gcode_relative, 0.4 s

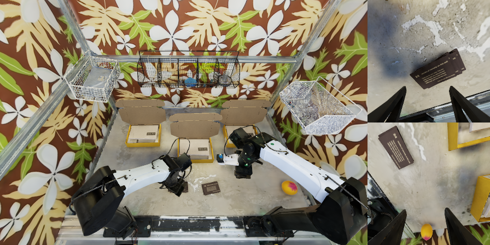R 218 -199 121, 1 0 -100, 98 -21 1, 68. L 164 120 38, 0 1 -100, -53 -85 0, 82. Camera -50 64 802, 63 0 -77, 0 -100 0

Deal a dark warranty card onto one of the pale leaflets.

T1 G91 G1 X0.0 Y0.0 Z0.0 A0.0 B0.0 C0.0 S67.5
T2 G91 G1 X-0.4 Y-0.3 Z1.1 A-0.6 B-0.9 C15.1 S89.1
